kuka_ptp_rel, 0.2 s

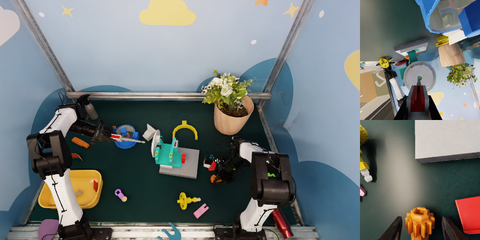R joints -3 100 53 -53 -31 -83, 244 -235 27, -12 52 -85, 96 -16 -24, 56. L joints 12 125 104 -90 58 -48, 385 240 152, -2 -87 -50, 95 -18 27, 22. Camera -117 -63 898, 63 0 -77, 0 -100 0

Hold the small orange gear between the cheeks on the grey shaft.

R: PTP_REL {A1 0.00, A2 -0.01, A3 -0.07, A4 0.00, A5 0.00, A6 0.03}
R: GRIP(56.1)
L: GRIP(0.0)
